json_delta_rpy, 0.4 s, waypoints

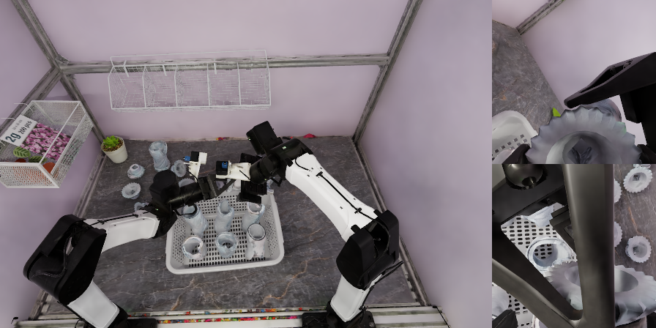R 338 -42 240, 24 51 -83, 97 -5 25, 87. L 349 -8 241, 36 -93 0, -50 -19 84, 70. Camera -116 -50 876, 64 -1 -77, -3 -100 -1

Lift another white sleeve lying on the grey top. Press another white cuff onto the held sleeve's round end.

{"right": {"position": {"x": 0.3, "y": -33.0, "z": -3.8}, "rotation": {"roll": -4.0, "pitch": -0.2, "yaw": -1.3}, "grip": 1.00}, "left": {"position": {"x": -5.1, "y": 0.2, "z": 4.2}, "rotation": {"roll": 0.3, "pitch": -0.7, "yaw": -0.8}, "grip": 0.33}}
